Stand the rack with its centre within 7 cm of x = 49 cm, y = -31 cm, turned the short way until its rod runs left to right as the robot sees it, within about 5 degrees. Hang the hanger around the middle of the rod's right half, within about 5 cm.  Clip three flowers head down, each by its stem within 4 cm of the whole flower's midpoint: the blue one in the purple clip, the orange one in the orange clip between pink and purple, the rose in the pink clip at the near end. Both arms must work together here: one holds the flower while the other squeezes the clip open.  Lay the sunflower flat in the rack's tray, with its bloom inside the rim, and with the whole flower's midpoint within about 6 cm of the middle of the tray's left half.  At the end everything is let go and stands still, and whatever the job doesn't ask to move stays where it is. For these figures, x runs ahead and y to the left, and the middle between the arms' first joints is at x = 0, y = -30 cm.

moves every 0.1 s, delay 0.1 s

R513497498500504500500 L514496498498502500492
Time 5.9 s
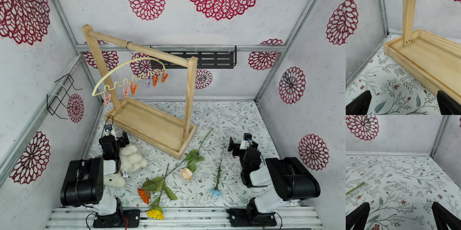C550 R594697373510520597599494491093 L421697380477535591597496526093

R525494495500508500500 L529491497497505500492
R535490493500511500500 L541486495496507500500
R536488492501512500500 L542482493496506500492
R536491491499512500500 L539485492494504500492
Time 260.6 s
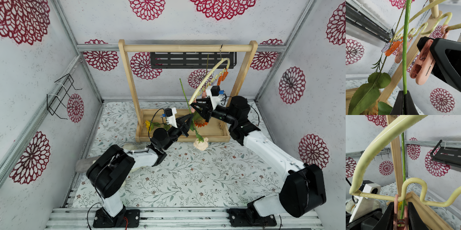C550 R522630377412500548548506587020 L524649374571474566548449428003

R499503499
R499503500
R499503500
R499503500
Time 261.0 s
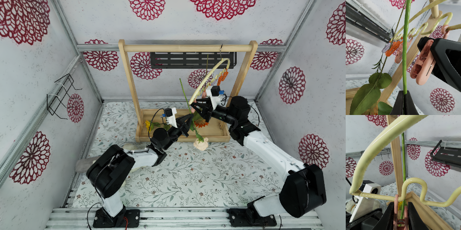C550 R522630377412500548548506587020 L524649374571474566548449428003

R499503500
R499503500
R499503500
R499503500
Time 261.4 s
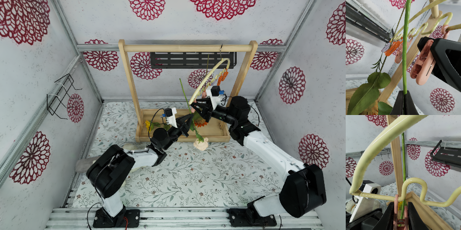C550 R522630377412500548548506587020 L524649374571474566548449428003

R499503500
R499503500
R499503500
R499503500
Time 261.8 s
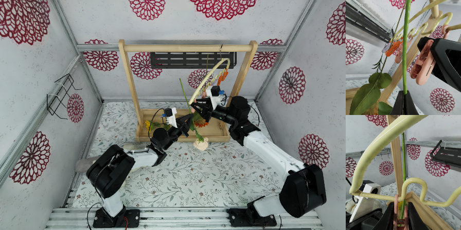C550 R522630377412500548548506587020 L524649374571474566548449428003

R499503500
R499503500
R499503500
R499503500
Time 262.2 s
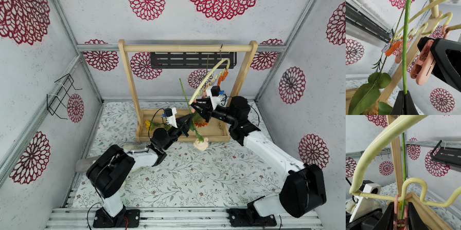C550 R522630377412500548548506587020 L524649374571474566548449428003

R499503500
R499502500
R499503500
R499502500
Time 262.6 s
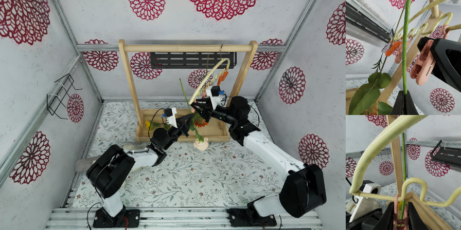C550 R522630377412500548548506587020 L524649374571474566548449428003

R499502500
R499502500
R499502500
R499502500
R499502500
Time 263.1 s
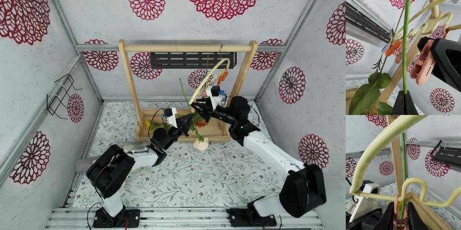C550 R522630377412500548548506587020 L524649374571474566548449428003

R499502500
R500502500
R500502500
R500502500
R499502500
R499502500
R500502500
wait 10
L500496499501500500498
L501493498
L503492497
L506493497
